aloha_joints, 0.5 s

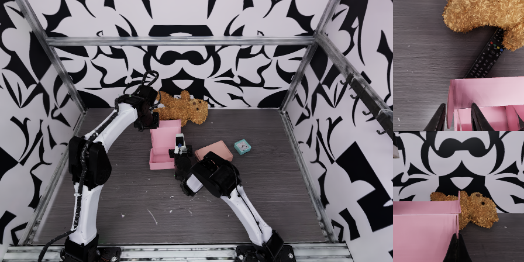R joints 45 143 68 87 41 -8, 466 5 112, 99 5 15, 5 -100 0, 1. L joints -21 129 123 -61 -7 -20, 502 140 145, 38 0 -92, 2 -100 2, 33. Camera -120 -52 878, 63 -2 -78, -1 -100 1
[-0.366, 2.246, 2.142, -1.057, -0.129, -0.353, 0.35, 0.790, 2.497, 1.186, 1.525, 0.719, -0.135, 0.01]

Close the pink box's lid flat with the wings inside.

[-0.365, 2.250, 2.164, -1.066, -0.168, -0.359, 0.34, 0.793, 2.496, 1.185, 1.521, 0.715, -0.132, 0.00]
